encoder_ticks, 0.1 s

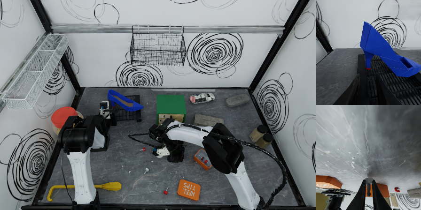R joints 49 129 95 -76 9 -29, 245 -60 23, -9 -36 -93, 98 -18 -2, 15. L joints 3 127 45 72 5 2, 510 317 70, 98 -4 -17, -4 -100 0, 35. Camera -117 58 861, 64 -1 -76, 0 -100 1
2600,3519,3134,1185,2152,1719,15,2086,3489,2559,2863,2108,2066,35

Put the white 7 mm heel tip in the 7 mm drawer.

2571,3466,3142,1164,2008,1583,8,2086,3489,2559,2863,2108,2066,36
